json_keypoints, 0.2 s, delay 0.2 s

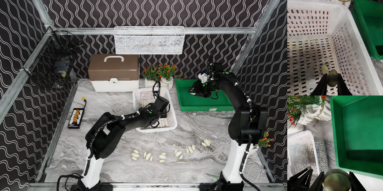R 487 -226 160, 36 45 -82, -9 -85 -51, 42. L 422 -37 85, 70 -26 -67, -13 -96 24, 18. Camera -124 56 884, 63 0 -78, 0 -100 0
{"right": {"points": [444.2, -280.8, 258.1, 489.8, -200.0, 176.0, 484.3, -252.9, 144.2]}, "left": {"points": [338.2, -5.5, 165.3, 419.2, -55.5, 89.8, 424.3, -19.1, 80.7]}}

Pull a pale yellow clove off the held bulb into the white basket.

{"right": {"points": [504.5, -297.7, 199.1, 582.0, -262.0, 110.3, 581.7, -316.8, 105.2]}, "left": {"points": [336.7, -0.5, 155.4, 416.9, -44.8, 76.3, 420.9, -14.4, 69.6]}}
